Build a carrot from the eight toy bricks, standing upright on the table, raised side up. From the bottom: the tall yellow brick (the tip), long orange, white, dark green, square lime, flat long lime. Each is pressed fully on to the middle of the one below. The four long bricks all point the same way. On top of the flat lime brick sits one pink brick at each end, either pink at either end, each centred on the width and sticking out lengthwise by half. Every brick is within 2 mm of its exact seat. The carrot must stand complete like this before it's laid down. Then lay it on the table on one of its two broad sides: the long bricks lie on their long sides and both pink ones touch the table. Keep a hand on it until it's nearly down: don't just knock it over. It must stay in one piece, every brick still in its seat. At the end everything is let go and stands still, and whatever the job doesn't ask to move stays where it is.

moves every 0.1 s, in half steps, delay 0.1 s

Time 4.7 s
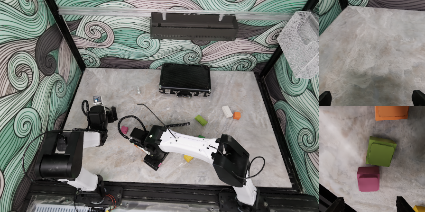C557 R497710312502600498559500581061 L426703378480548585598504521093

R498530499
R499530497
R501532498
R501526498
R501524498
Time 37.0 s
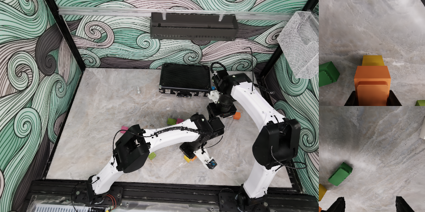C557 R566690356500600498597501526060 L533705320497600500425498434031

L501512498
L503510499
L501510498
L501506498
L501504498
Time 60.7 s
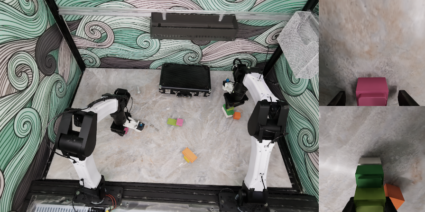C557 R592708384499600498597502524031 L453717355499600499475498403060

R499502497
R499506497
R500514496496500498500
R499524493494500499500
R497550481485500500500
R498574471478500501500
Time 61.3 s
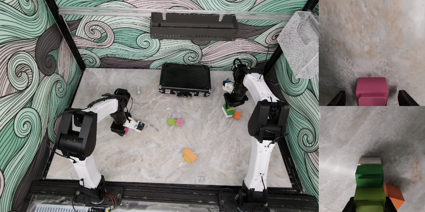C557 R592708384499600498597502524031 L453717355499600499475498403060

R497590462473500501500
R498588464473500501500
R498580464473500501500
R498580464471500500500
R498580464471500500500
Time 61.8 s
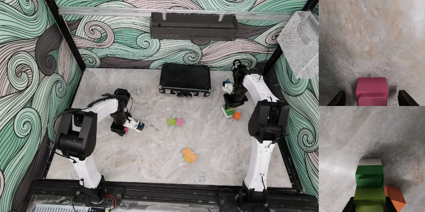C557 R592709384498600499597502524031 L453717355499600499475498403060

R498580464471500500500
R498580464471500500500
R499540482485502500500
R500498500498502499500
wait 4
L500498500500500500466
L500498500500500500466
R498504504 L500498500500500500482
R498504504 L500500500500500500495
R499504502 L499498502500500500495
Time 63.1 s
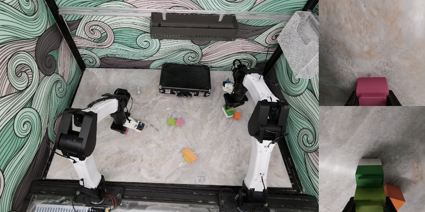C557 R592709383499600498597502523031 L453717355499600498475498403031

L499500502500500500495
R500478500 L499476502500500500505
R499454502 L501450503
R483438484502496501500 L525438509
R467436461500492500500 L546436514
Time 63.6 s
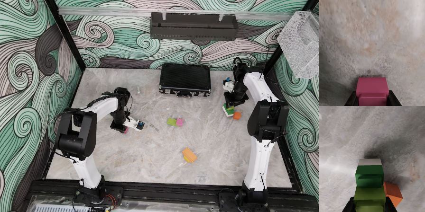C557 R592705385499600499597501523031 L453713356499600498475497403031

R438440418497486501500 L596448521
R408424396502478501500 L635464525
R391418386508472501500 L659488527
R390422394513472501500 L659504527493492501500
R393440396512474503500 L649510525493490501500
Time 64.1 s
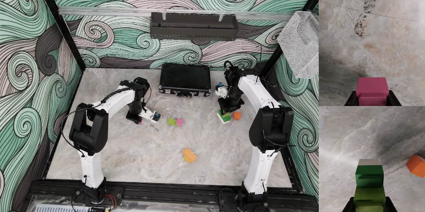C557 R576696364501600494593502537031 L479706365499600500471500404031

R397456397510476502500 L642510526495488502500
R397464393509476504500 L619510518495490502500
R395466392509476504500 L596512510495490502500
R396468390509476504500 L565512501494492504500
R396472388508478506500 L550512496494494504500
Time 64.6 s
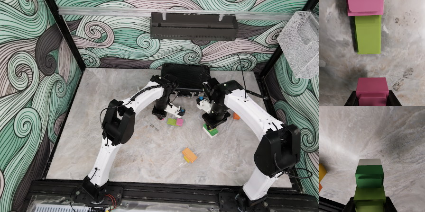C557 R554690342502600496583500556031 L504709371500600500472500404031

R408484396506482505500 L533512495495494502500
R420490405504486506500 L523512493495496502500
R438500427504492506500 L513510490
R450506441504496506500 L510506491
R470508465504500506500 L510504491
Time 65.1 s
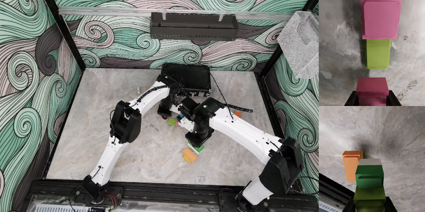C557 R537690323504600496574500567031 L507710372498600498475498403031

R482504481505502509500 L512504492
R492498494505504509500 L511504494
R495494496505502509500 L513504495
R495490498505502509500 L513504495
R497490497505500509500 L511504496
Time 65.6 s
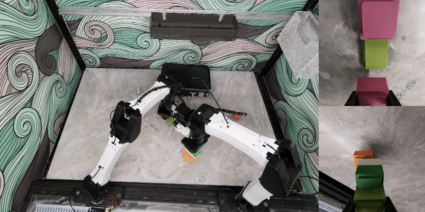C557 R535692321504600497575499567031 L507710372498600498475498403031

R497490497505500509500 L506502496
R498490495505500509500
R497490497504500506500
R496494498
hold
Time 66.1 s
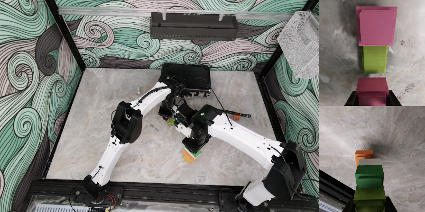C557 R535690321501600499575500566031 L508711371498600498475497403031

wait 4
R497504497 L503502499
R495506496 L505504498
R492508494 L506508496
R492510494 L509510495
R492510494500502500500 L510512493
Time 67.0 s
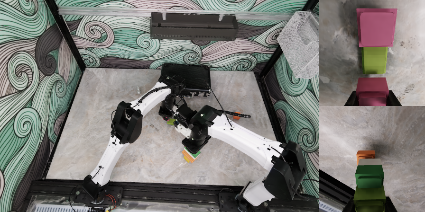C557 R534691320501600499575500566031 L508711371498600498475498403031

R494510495 L508512492
R493508497 L505512494
R493506497 L502510495
R494506499 L502510495
R496508498 L501512494
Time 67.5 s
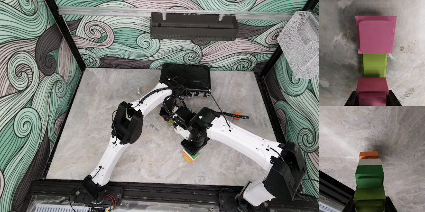C557 R534692319500600499576501565031 L509712371498600498475498403031

R498508499 L502510496
R498506499 L502508496
R498506499 L503506499
R498504499 L502506496
R498506499 L502506496
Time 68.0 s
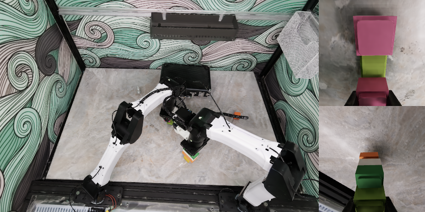C557 R534693319500600499576501565031 L509712370498600498475498403031

R498504499 L502506496
R498504499 L502504496
R500506500 L502504496
R500506500 L501504498
R500506500
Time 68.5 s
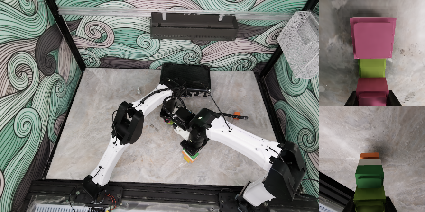C557 R533693319500600499576501565031 L510714370498600497475497403031

R500504500
R500504500 L500502500
R500506500 L498504499
R501508498 L496506498
R503512497497500497500 L495514498498500504500
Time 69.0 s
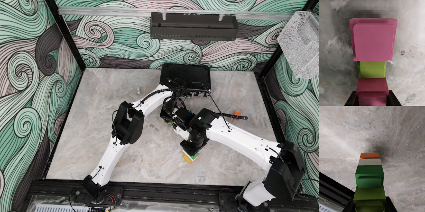C557 R533694319500600499576501565031 L510714370498600498475497403031

R503516497 L494520495
R511532490491500490500 L489534491494500508500
R519552482485500485500 L483550484491500511500
R519550482485500485500 L482548486491500511500
R521548483487500485500 L484548486491500511500
